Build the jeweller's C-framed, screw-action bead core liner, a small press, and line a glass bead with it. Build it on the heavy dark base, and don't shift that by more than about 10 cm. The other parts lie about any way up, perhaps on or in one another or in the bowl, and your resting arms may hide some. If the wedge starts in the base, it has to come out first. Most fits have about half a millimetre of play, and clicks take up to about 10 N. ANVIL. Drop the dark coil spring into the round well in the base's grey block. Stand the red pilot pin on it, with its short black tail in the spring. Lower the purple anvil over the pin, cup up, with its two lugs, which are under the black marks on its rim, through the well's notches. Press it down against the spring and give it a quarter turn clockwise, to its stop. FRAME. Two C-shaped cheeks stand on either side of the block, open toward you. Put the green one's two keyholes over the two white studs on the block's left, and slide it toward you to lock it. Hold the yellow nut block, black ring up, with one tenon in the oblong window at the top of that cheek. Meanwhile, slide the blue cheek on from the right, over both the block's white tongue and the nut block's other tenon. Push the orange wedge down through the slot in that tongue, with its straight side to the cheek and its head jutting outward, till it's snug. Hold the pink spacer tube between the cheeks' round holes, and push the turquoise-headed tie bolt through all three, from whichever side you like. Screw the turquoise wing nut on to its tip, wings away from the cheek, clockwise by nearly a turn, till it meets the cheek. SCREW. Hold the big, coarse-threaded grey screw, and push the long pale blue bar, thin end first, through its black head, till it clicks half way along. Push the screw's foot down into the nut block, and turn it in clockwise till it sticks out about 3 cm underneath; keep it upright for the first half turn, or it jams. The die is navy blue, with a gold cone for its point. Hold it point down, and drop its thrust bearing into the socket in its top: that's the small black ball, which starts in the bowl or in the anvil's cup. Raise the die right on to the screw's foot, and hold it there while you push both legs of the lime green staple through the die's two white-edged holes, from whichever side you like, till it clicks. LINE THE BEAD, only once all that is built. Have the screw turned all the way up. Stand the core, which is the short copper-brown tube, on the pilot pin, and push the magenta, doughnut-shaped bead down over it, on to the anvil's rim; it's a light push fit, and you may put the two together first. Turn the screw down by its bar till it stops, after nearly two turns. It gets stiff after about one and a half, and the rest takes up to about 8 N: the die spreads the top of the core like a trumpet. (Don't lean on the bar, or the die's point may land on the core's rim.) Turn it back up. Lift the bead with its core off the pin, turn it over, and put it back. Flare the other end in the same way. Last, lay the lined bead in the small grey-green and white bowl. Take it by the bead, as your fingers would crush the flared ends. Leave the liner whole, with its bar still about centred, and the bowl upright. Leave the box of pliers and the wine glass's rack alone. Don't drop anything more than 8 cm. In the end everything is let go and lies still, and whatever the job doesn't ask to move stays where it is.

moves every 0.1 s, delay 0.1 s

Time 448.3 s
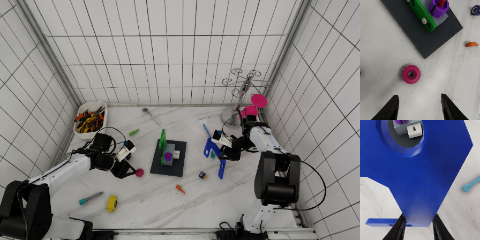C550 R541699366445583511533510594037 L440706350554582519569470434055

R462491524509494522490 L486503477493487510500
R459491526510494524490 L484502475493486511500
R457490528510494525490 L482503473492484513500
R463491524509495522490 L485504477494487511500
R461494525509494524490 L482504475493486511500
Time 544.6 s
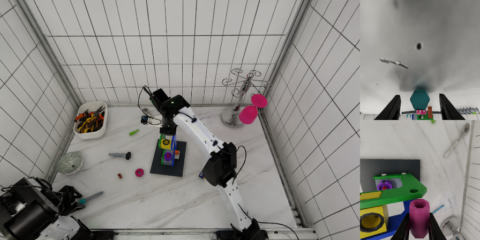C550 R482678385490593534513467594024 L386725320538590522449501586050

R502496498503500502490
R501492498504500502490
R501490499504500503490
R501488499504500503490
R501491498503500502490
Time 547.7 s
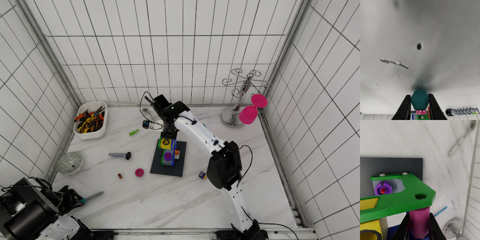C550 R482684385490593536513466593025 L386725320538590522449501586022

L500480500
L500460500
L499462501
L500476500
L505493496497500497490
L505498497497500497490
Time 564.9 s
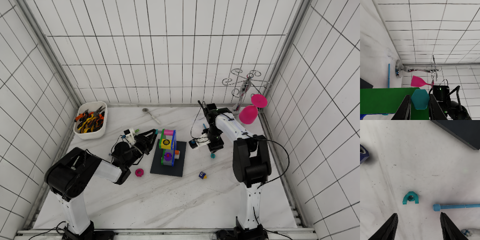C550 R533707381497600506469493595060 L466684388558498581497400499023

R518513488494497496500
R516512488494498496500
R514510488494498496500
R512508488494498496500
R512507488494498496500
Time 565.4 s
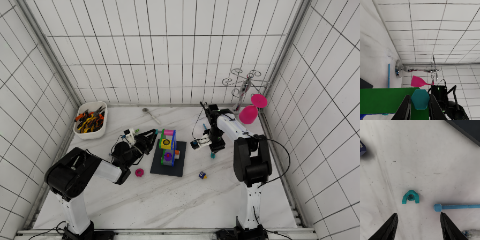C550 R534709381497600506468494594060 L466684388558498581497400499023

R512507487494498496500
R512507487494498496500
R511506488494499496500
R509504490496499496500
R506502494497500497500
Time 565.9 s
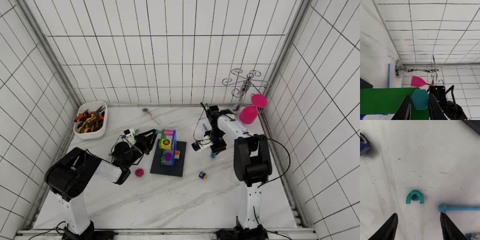C550 R536710380499600503466497594060 L466684388558498581497400499023

R503500496
hold
hold
hold
R499499502
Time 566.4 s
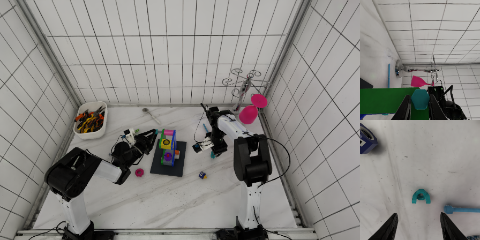C550 R537711378502600500466501594060 L466684388558498581497400499023

R499499502
R499499502
R499499502
R499499502
R499499502
R499499502
R499499502
R499499502
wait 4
L503500500
L506500499
L506500499
L508500500500500501490
L510500500
L510500500
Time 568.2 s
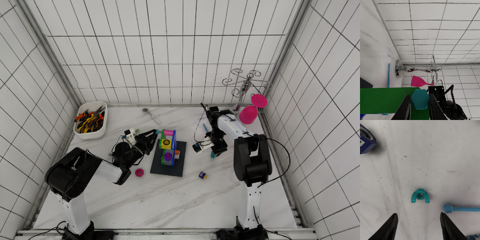C550 R537711378502600500466500594060 L466684388558498582497400499023

L512499500
L514500500500501502490
L514500500
L500500500500500500490
hold
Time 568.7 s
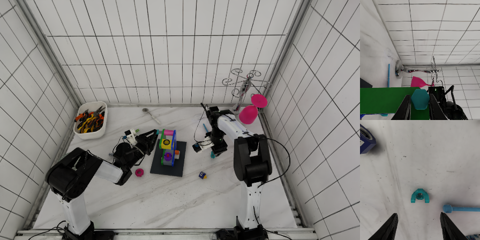C550 R537711378502600500466500594060 L467684388557498582497400499023

L500500499
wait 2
R500507500 L506499497500504501490
R501515500 L510499495500509502490
R501522500500499500500 L515499493501510503490
R502527497 L519499491501510502490
R502521496 L519499491500509502490
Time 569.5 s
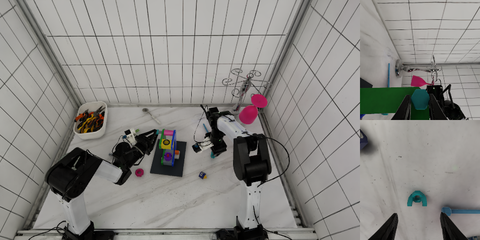C550 R537714379501600502466499594060 L467684388558498581498400499023

R502519498500499499500 L519499491500508502490
R502516498 L520499491500508502490
R503517497 L520499491500508501490
R503515496 L519499491500508501490
R503511496 L521499490500508501490
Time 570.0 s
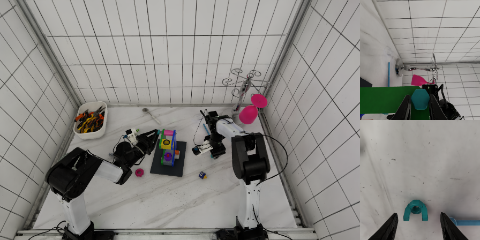C550 R537719380501600502466498594060 L468684387559498581499400499023

R503507495 L523499489500508501490
R503506494 L523499489500508501490
R504506493 L524499488500509501490
R503504495 L525499487501509501490
R503501498 L525499487501509501490
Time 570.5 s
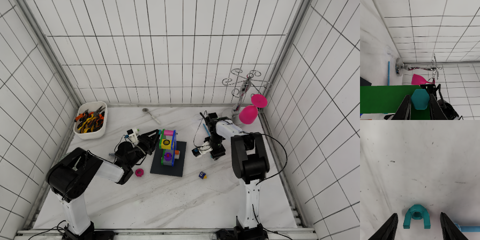C550 R537722379501600502466499594060 L470684387559499581499400499023

R502500499 L523499488501509501490
L522499488501510500490
L522499488501510500490
L521499488501510500490
L521499488501510500490
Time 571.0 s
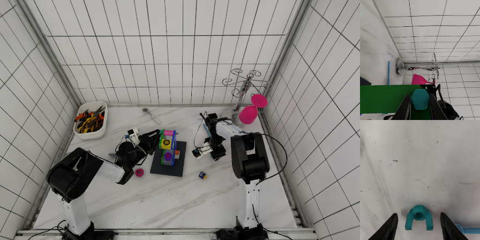C550 R538722378502600501465500594060 L470684387559499581499400499023

L521499488501510500490
L521499488501510500490
L521499488501510500490
L521499488501510500490
L521499488501510500490
R500499500500500500460 L521499488501510500490
R500499500500500500460 L521499488501510500490
R500499500501500500460 L520499488501509500490
R500499500500500500468 L519499488501509500490
R500499500500500500468 L519499488501509500490
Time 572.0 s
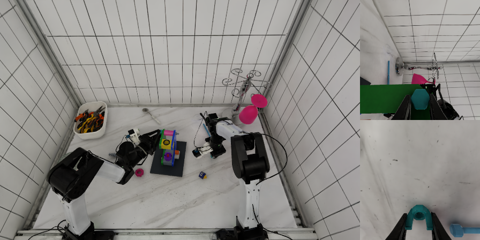C550 R538722378502600501465500594033 L471684387559499581499400499023

R500500500500500500468 L519499488501509500490
R500491500 L519498489501509500490
R500485500 L519498489501509500490
R500480500 L519498489501509500490
R500477501 L518497489501509500490
R499475503 L518497490501509500490
R499475503 L518497490501509500490
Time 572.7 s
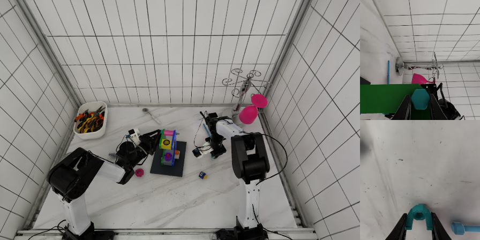C550 R538720377503600499465502594033 L471684387559499580499400499023

R499476504 L518497490501509500490
R499477504503500500490 L518496490501509500490
R499477504 L518496490502508500490
R499479503 L518496490502508500490
R499481504503500501490 L518496490502508500490
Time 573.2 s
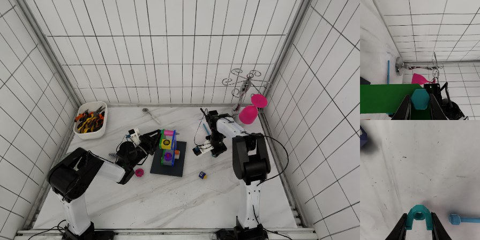C550 R538716377503600499465502594033 L472684387559499580499400499023

R499484504503500501490 L518496491502508500490
R498485504503500501490 L518496490502508500490
R498486505503500501490 L518496490501508500490
R498486505503500501490 L518496491502508500490
R498487505503500501490 L518496491502508500490
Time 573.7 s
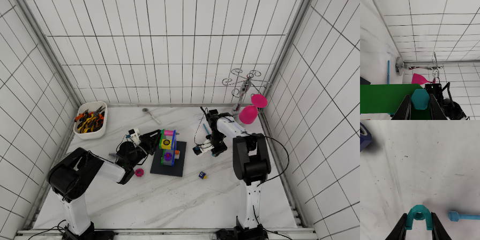C550 R538715378503600499465502594033 L472684387559499580499400499023

R499492502 L518496491501508500490
R499497500 L518496490501508500490
L517496491501508500490
L518496491501508500490
L518496490502508500490
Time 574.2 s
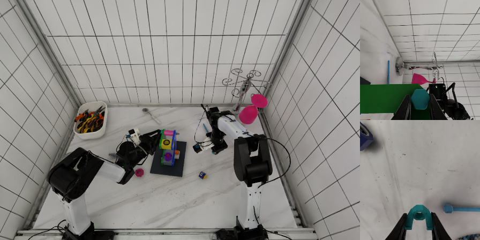C550 R538711378502600502465499594033 L472684387559499580499400499023

L518496490501508500490
L518496490501508500490
L518496490501508500490
L518496491501508500490
L518496491501508500490
L518496491501508500490
L518496490501508500490
L518496491501508500490
L518496490501508500490
L518496491502508500490
R495498501505499506490 L518496490501508500490
R490494503511499513490 L518496490501508499490
R486491503516497518490 L518496490501508500490
R484485506519496520490 L517496491501508500490
R481483511521494521490 L518496491501508500490
R480485512522493522490 L518496490501508500490
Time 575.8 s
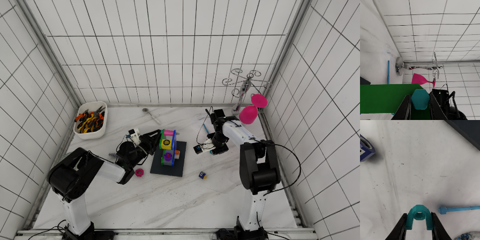C550 R535709377487598513465483592033 L472684387559499580499400499023

R480487511522492522490 L518496490501508500490
R480485511523492521490 L518496491501508500490
R479482513524490521490 L518496491501508500490
R478480514525489521490 L518496491501508500490
R479479513525489520490 L518496491501508500490
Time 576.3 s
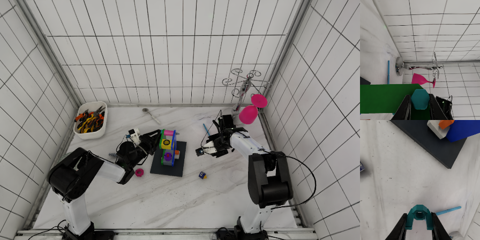C550 R529706377462587531466455583033 L472684387559499580499400499023

R479479512525488519490 L518496490501508500490
R479477511526487518490 L518496490501508500490
R479476511527487518490 L518496491501508500490
R480475510528486517490 L517496491502508500490
R481474509528486517490 L518496490501508500490
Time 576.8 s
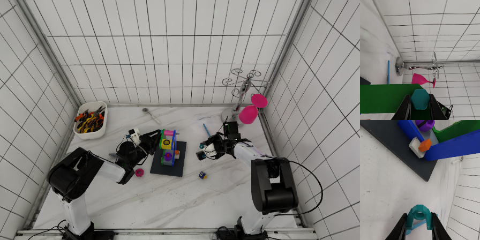C550 R523703379440567543469430564033 L472684387559499580499400499023

R481472509529485516490 L518496490501508499490
R482473507529484515490 L518496490501508500490
R482475506529484514490 L517496491501508500490
R483480504527484513490 L518496491501508500490
R483483502526484511490 L518496490501508500490
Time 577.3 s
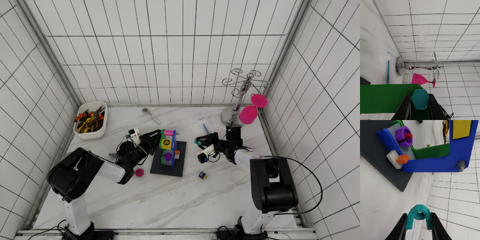C550 R516695381422540548475410536033 L472684387559499580499400499023

R484481501527483510490 L518496490501508500490
R484481500528483509490 L518496491501508500490
R485482499528483509490 L518496491502508500490
R485483498528483508490 L518496490501508500490
R485481497528483507490 L518496490501508500490
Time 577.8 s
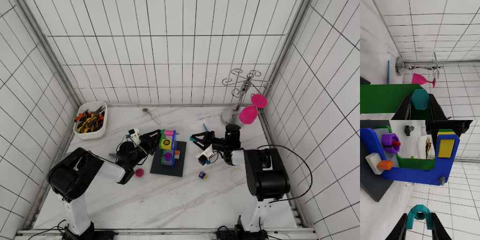C550 R510691383410518539483402505033 L472684387559499580499400499023

R484478498529483506490 L517496491501508500490
R485476499530483505490 L518496491501508500490
R483480498527484504490 L518496490501508500490
R482485496523486503490 L518496490501508500490
R483489495518489502490 L518496491502508500490
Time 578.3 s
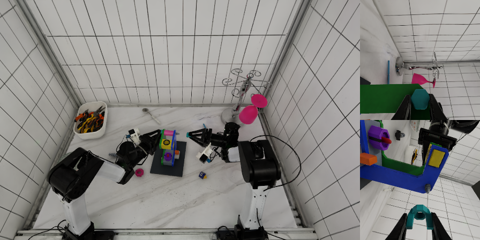C550 R506685384403502524491404474033 L472684387559499580499400499023

R488493495513493501490 L517496491501508500490
R490496497508496501490 L518496490502508500490
R490499499506499501490 L518496490501508500490
R488501500504500500490 L518496491501508500490
R487503501 L517496491501508499490
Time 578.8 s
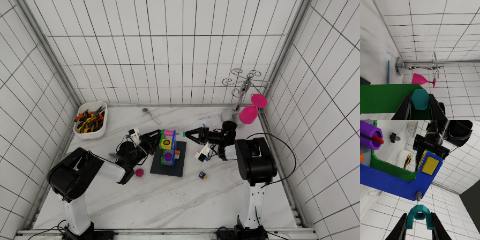C550 R502682383401499515495408462033 L472684387559499580499400499023

R489503502 L517496491502508500490
R493503504 L518496491502508500490
R496503504 L518496490501508500490
R497503504 L518496491501508500490
R497503504 L517496491501508500490
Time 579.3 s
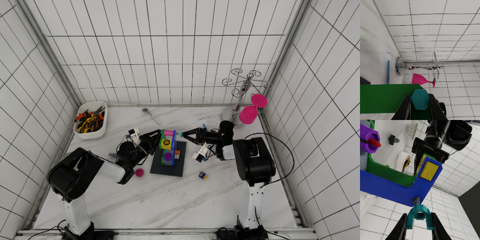C550 R499682382401499514496408461033 L472684387559499580499400499023

R497503504 L518496490502508499490
R497503503 L518496490502508499490
R498502502 L517496490501508500490
L517496491501508500490
L518496490501508500490
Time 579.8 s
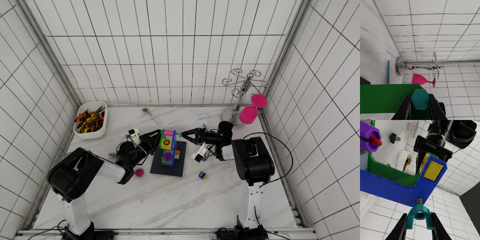C550 R498683383401499516495408461033 L472684387559499580499400499023

L518496490501508500490
L517496491501508500490
L518496490502508500490
L518496490501508500490
R497501500 L518496491501508500490
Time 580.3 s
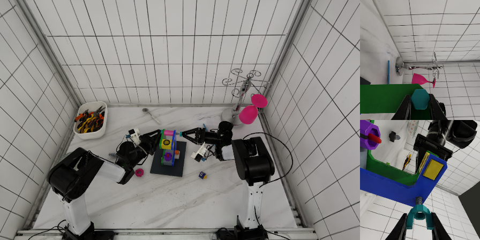C550 R498683383401499516495408460033 L472684387559499580499400499023

R495501500 L517496491501508500490
R492501501 L518496490501508500490
R492500502500500501490 L518496490501508499490
R494499502 L518496490501508499490
R496499501 L517496491501508500490
R499498500 L517496490501508500490
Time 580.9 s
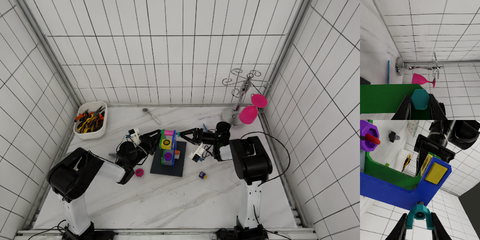C550 R496684383401498516495409459033 L472684387559499580499400499023

L518496490501508500490
L518496490501508500490
L518496490501508500490
L517496491501508500490
L517496491502508499490
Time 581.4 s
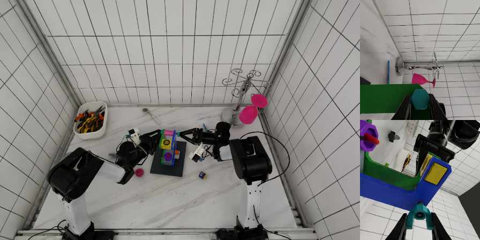C550 R496683383401498516495409460033 L472684387559499580499400499023

R498499501492500501490 L518496490501508500490
R497499501485500502490 L518496490501508500490
R496499501464499506490 L518496490501508500490
R496499501447499508490 L518496490501508500490
R496500500434499510490 L518496490501508500490
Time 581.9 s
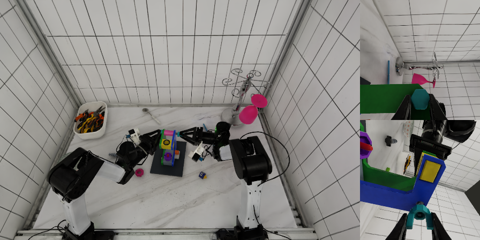C550 R496683384401498516498402479033 L472684387559499580499400499023

R496500500427499511490 L517496491502508499490
R496500499424498512490 L518496490502508499490
R497500499422498513490 L517496490501508500490
R497500499421498513490 L517496490501508500490
R497500499421498513490 L518496490501508500490
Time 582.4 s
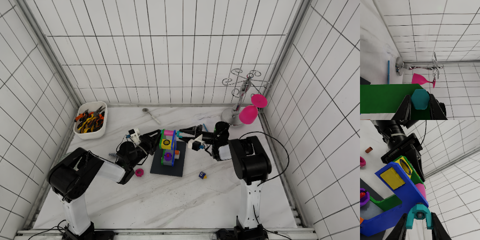C550 R495684384401499517511421560033 L472684387559499580499400499023

R497500499421498513490 L518496490501508500490
R498500499421498513490 L518496490501509499490
R498500499421498513490 L518496490501509500490
R498500499422498513490 L518496490501508500490
R498500499422498513490 L518496490501508500490
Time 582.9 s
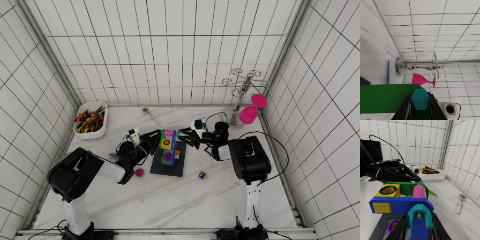C550 R494685383401500516516505599033 L472684387559499580499400499023

R498500499422497513490 L518496490501509500490
R498500499422497513490 L517496491501508500490
R498500499422497513490 L517496490501508500490
R498500499422498512490 L518496490501509500490
R498500499423498512490 L517496490502508499490
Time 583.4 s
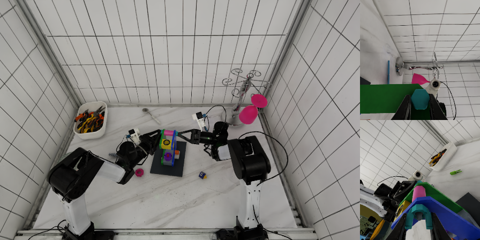C550 R493685382401500515508585552033 L472684387559499580499400499023

R498500499423498512490 L517496490501508500490
R498500499422498512490 L518496490501508499490
R498500499444498509490 L517496491501508500490
R498500499465499506490 L517496490501508500490
R499500498483499503490 L517496491502508499490
